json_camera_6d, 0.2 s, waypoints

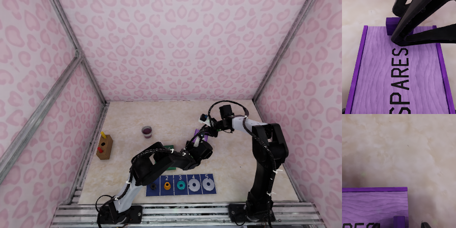R 199 101 980, -66 28 69, 31 -74 60, 37. L 166 186 949, 26 -22 94, 95 24 -21, 91. Camera 884, -1 -64 -77
{"right": {"position": [0.199, 0.101, 0.980], "rotation": [-0.679, -0.616, -0.399, 0.314, -0.735, 0.601], "gripper": 0.037}, "left": {"position": [0.166, 0.186, 0.949], "rotation": [0.176, -0.945, -0.274, 0.949, 0.237, -0.208], "gripper": 0.091}}

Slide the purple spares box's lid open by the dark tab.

{"right": {"position": [0.199, 0.101, 0.980], "rotation": [-0.678, -0.617, -0.399, 0.314, -0.735, 0.602], "gripper": 0.029}, "left": {"position": [0.166, 0.186, 0.949], "rotation": [0.176, -0.945, -0.274, 0.949, 0.237, -0.209], "gripper": 0.084}}
